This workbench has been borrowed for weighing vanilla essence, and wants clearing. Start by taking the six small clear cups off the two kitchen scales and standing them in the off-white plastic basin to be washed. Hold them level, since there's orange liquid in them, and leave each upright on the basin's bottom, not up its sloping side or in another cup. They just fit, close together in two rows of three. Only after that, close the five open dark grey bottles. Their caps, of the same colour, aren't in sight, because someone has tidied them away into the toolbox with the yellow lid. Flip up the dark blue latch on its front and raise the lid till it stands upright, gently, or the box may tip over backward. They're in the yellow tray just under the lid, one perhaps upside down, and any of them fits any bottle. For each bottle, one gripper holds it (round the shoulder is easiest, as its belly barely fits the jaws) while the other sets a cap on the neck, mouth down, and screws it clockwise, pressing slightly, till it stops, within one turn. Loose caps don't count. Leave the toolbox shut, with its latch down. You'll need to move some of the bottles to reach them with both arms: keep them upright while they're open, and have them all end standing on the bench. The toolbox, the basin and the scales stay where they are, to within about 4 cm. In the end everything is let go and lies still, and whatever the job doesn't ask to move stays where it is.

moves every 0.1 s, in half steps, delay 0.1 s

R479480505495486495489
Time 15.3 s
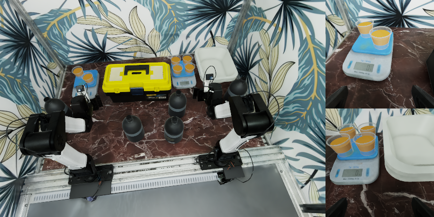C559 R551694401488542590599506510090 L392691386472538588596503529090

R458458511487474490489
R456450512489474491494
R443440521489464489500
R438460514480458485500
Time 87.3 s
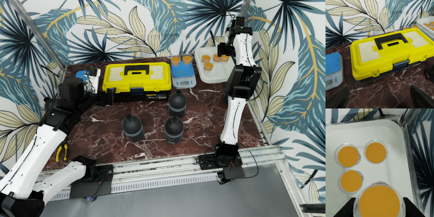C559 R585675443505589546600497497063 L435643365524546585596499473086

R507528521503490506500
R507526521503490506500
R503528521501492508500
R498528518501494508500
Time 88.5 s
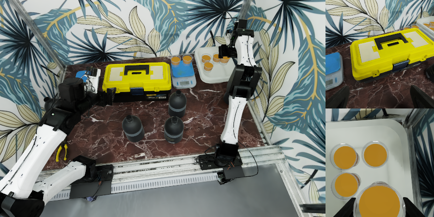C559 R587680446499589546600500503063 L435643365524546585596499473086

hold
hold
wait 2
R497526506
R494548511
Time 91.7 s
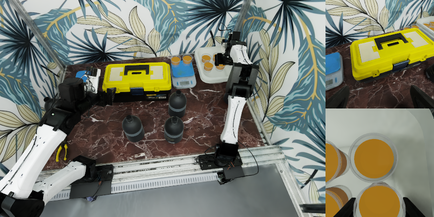C559 R587697449499588547600500503063 L435643365524546585596499473086

R502502498498500500508
hold
hold
R500496500
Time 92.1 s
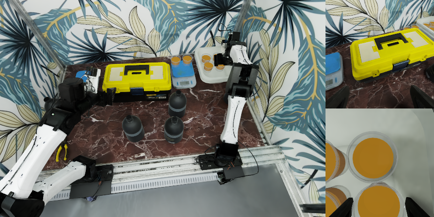C559 R587698449499588547600500502072 L435643365524546585596499473086

R500494500
R502494500
R502494500
R502496500
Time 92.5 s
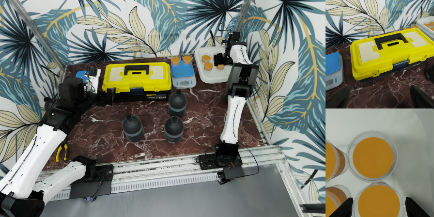C559 R587698449499589546600500502072 L435643365524546585596499473086

R503468496
R504440488
R477418491504494501500
R448406493506486501500
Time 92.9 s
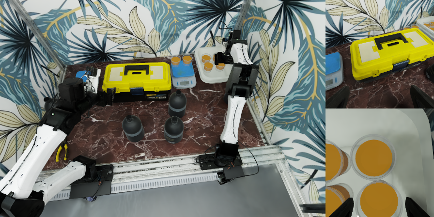C559 R587694449499589546600500502072 L435643365524546585596499473086

R424416496508480501500
R401424503512472502500
R392432506514470504500
R423438504512476504500
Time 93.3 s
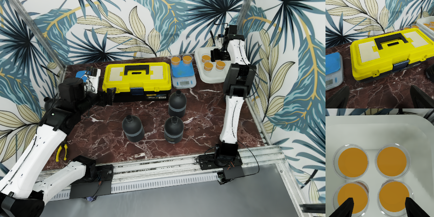C559 R575689450494588546599500512072 L435643365524546585596499473086

R429440507514478504500
R426440512518478504500
R412450513518474504500
R426452512516478504500
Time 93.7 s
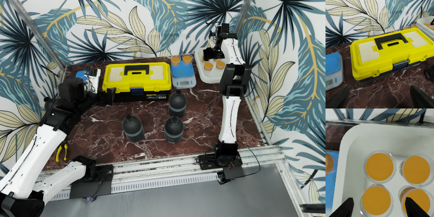C559 R567687451490588547598501520072 L435643365524546585596499473086

R417452515518476504500
R417454519519476507500
R415456521519474507500
R425462520517478506500
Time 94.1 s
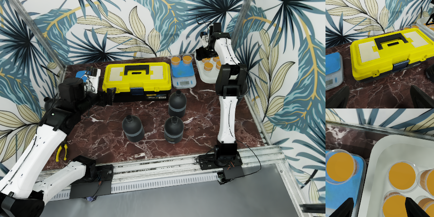C559 R555685452484586549595501530072 L435643365524546585596499473086

R431468519515478506500
R441482519512482504500
R448494515510484503500
R450500512507484505500
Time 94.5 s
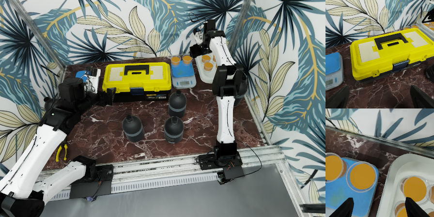C559 R546680455479582552593500538072 L435643365524546585596499473086

R455500508505486505500
R460498511505488505500
R464496511505488505500
R467496508506488503500
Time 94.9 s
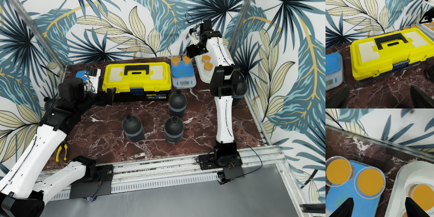C559 R541681456476582553591499542072 L435643365524546585596499473086

R465498504504488503500
R466498502503488504500
R469498502503490504500
R478500499501492504500
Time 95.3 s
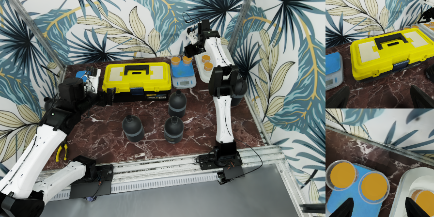C559 R538681457474581553589499545072 L435643365524546585596499473086

R482500500501494504500
R484500500502494502500
R484500500502494502500
R484500500502494502500
R486500500502494502500
R490500503
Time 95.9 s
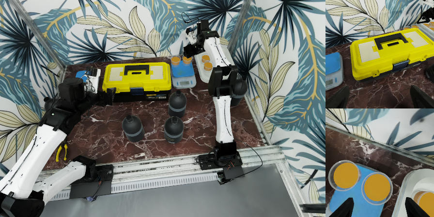C559 R537681456473581553589499546072 L435643365524546585596499473086

R496500503
hold
hold
R501496504
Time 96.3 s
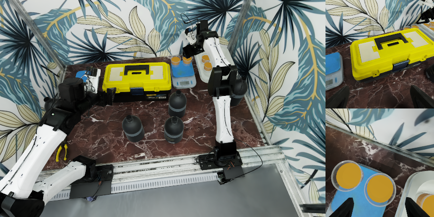C559 R536681456472580552588500548072 L435643365524546585596499473086

R502496502
R502496502
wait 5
R499522504500502500505
R497540510500502500505
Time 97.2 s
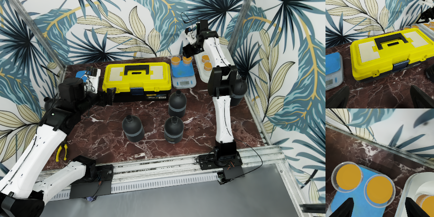C559 R536681457472580553588499548072 L435643365524546585596499473086

R496554512
R497544508
R495540507
R495540505
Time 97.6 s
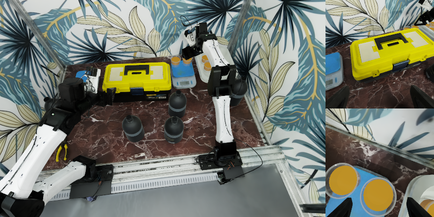C559 R535686459472579554588499548076 L435643365524546585596499473086

R496542503
R494544501
R494544499
R494540499
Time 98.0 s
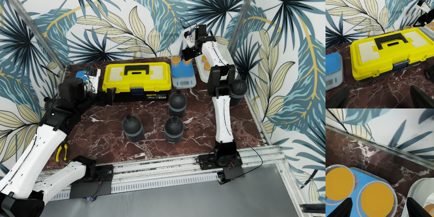C559 R535689460471579554588499548076 L435643365524546585596499473086

R496538499
R496536499
R496534497
R499530496494502499500
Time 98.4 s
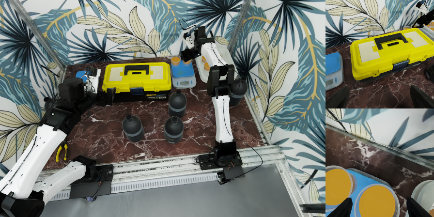C559 R535691461471579555588499548076 L435643365524546585596499473086

R497526494494502499500
R499522492494502499500
R499518494
R499518494
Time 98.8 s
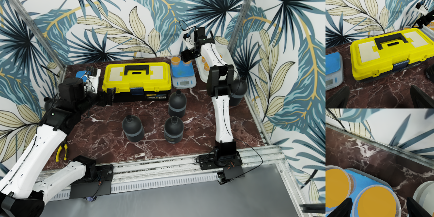C559 R535692461471579554588499548076 L435643365524546585596499473086

R499518494
R499516494
R501512496
R502506498
hold
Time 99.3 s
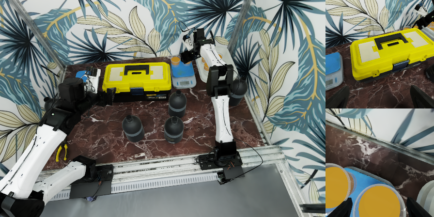C559 R534694460471580553588500548076 L435643365524546585596499473086

hold
hold
hold
R502496500
R502496500
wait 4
R502498500500500500495
R502498500500500500495
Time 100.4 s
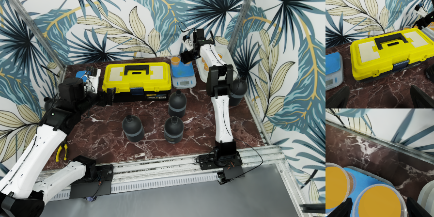C559 R534695460472580553588500547074 L435643365524546585596499473086

R502498500500500500491
R500498500500500502491
R500498500500500502491
R500496500500500502491
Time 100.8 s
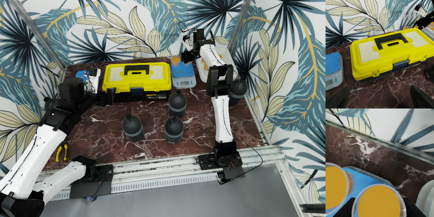C559 R534695460472580553588499547064 L435643365524546585596499473086

R500496500500500502491
R500498500500500502495
R500498500500500502495
R498462498500500500495
